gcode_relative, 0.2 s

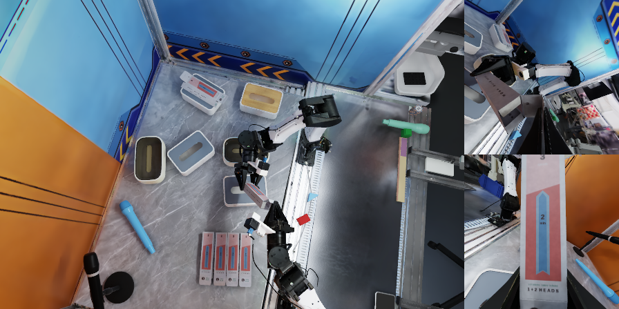R 235 -25 169, -12 99 -8, 86 15 49, 48. L 138 41 310, 17 -98 -13, -52 -20 83, 4. Camera 250 190 1299, 6 -28 -96, -98 -20 0

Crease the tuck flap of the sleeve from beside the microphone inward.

T1 G91 G1 X0.0 Y0.0 Z0.0 A0.0 B0.0 C0.0 S36.7
T2 G91 G1 X4.1 Y1.0 Z-3.6 A-0.5 B0.2 C0.7 S17.2
